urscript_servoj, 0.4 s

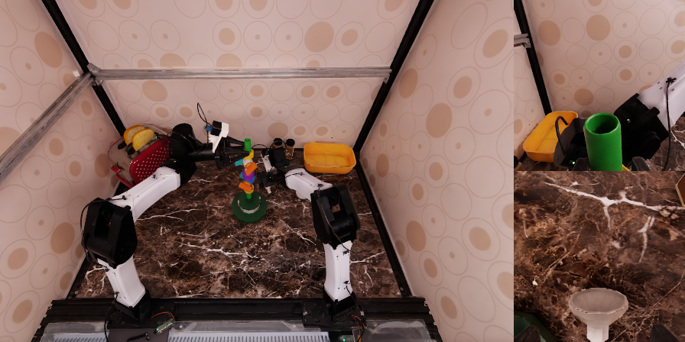R joints 26 118 87 -20 -1 -2, 500 -110 85, 58 25 -78, 39 -92 -1, 75. L joints -23 106 86 24 64 1, 396 -22 355, 6 -100 4, -99 -7 -8, 27. Camera -131 -52 878, 64 -1 -77, -1 -100 1
servoj([0.4510, 2.0562, 1.5152, -0.3468, -0.0258, -0.0311]) # right
rq_move(40) # right
servoj([-0.4080, 1.8509, 1.5088, 0.4121, 1.1105, 0.0165]) # left
rq_move(178) # left

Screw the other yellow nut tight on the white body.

servoj([0.4542, 2.0905, 1.5350, -0.3874, -0.0053, -0.0148]) # right
rq_move(36) # right
servoj([-0.4083, 1.8647, 1.4865, 0.3829, 1.1098, 0.0133]) # left
rq_move(181) # left
